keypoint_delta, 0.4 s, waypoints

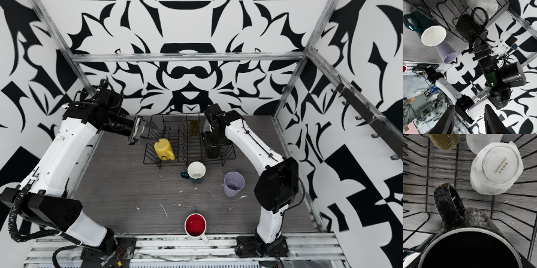R 63 628 445, -9 95 30, 98 4 18, 82. L -158 467 367, 86 51 7, 29 -60 74, 34. Camera 802, 0 78 62, 100 -1 0

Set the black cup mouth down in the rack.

R501496503530499520483492510 L499504496500504485503491486
